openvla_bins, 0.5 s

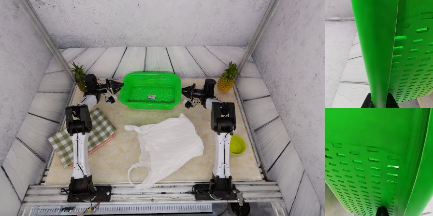R 112 -111 1069, -95 -20 25, -9 -58 -81, 0. L -255 -141 1077, 97 -19 17, -4 56 83, 12. Camera 923, 0 -55 -83

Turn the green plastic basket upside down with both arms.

128 128 128 128 128 128 0 129 129 128 127 129 129 20
